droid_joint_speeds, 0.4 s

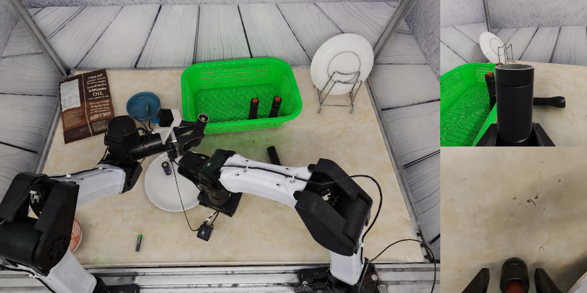R joints 53 114 79 -57 0 -100, 218 -20 24, 0 -1 -100, 46 89 -1, 42. L joints -20 105 48 53 55 5, 371 28 186, 26 -96 -5, -96 -26 -5, 27. Camera -24 -5 800, 49 -3 -87, -8 -100 -1

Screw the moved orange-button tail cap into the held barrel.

[0.01, 0.00, -0.01, 0.00, 0.00, -0.01, 0.62, 0.00, 0.00, 0.00, 0.00, 0.00, 0.00, 1.00]
